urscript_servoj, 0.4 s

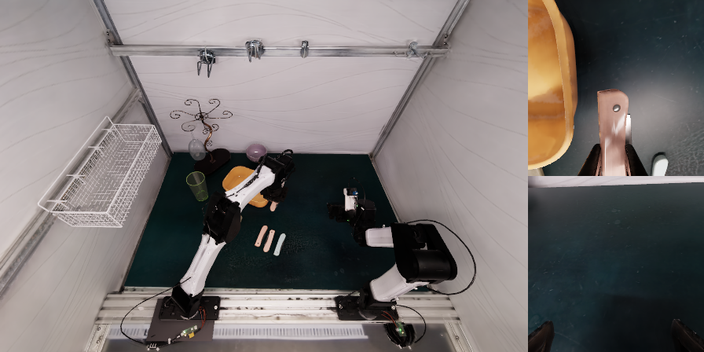R joints -2 92 25 37 -11 1, 386 -284 60, 85 17 -50, 14 -99 -10, 94. L joints -38 137 129 -75 0 -15, 390 3 89, 10 -8 -99, -39 -92 4, 21. Camera -121 56 872, 64 -1 -77, 0 -100 1
servoj([-0.0280, 1.6131, 0.4314, 0.6506, -0.1999, 0.0109]) # right
rq_move(0) # right
servoj([-0.6579, 2.3841, 2.2563, -1.3148, 0.0046, -0.2573]) # left
rq_move(198) # left

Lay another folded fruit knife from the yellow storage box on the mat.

servoj([-0.7568, 2.2910, 1.9801, -1.0714, -0.0693, -0.3669]) # left
rq_move(217) # left
